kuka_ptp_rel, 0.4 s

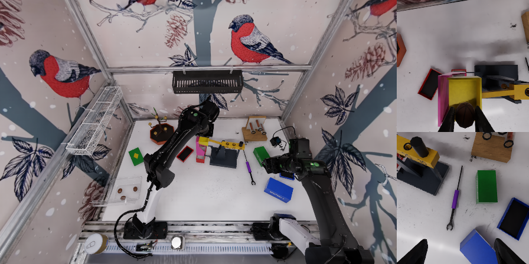R joints -5 58 60 -59 -11 -17, 255 -292 216, 55 15 -82, 27 -96 0, 76. L joints -38 128 144 -82 -12 -26, 414 24 243, 45 -8 -89, -16 -99 0, 21. Camera -121 34 899, 64 2 -77, 1 -100 -2

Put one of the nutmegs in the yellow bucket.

R: GRIP(76.5)
L: PTP_REL {A1 1.41, A2 6.40, A3 5.32, A4 -2.87, A5 2.43, A6 1.15}
L: GRIP(14.2)
